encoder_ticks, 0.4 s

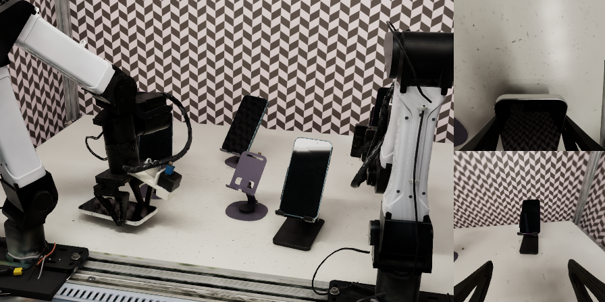R joints 3 91 14 73 4 4, 378 -294 137, 100 -1 -9, -2 -100 -7, 98. L joints -35 77 39 -49 7 70, 153 174 29, -4 -11 -99, -97 26 1, 71. Camera -780 -223 562, 90 21 -38, 22 -97 0
2087,3080,2205,2875,2094,2095,98,1645,2927,2489,1490,2122,2842,71

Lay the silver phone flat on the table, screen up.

2087,3080,2205,2875,2094,2095,98,1644,2962,2465,1551,2121,2840,55
